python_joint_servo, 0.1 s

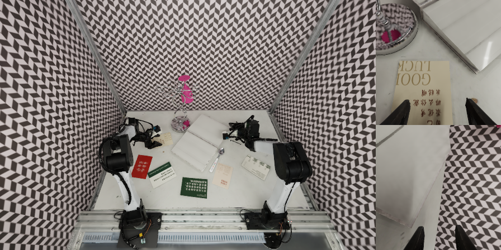R joints 5 109 57 25 -19 -96, 505 -202 101, 81 40 -43, 41 14 90, 34. L joints 11 121 85 -44 49 81, 435 260 56, 24 -72 -65, -96 -29 -4, 67. Camera -108 61 881, 63 1 -78, 0 -100 -1
right.servo_j([0.087, 1.894, 0.994, 0.445, -0.339, -1.679])
right.gripper.move(0.034)
left.servo_j([0.189, 2.113, 1.475, -0.767, 0.853, 1.418])
left.gripper.move(0.067)

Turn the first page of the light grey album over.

right.servo_j([-0.005, 1.945, 0.889, 0.670, -0.563, -1.765])
right.gripper.move(0.028)
left.servo_j([0.196, 2.095, 1.506, -0.814, 0.908, 1.458])
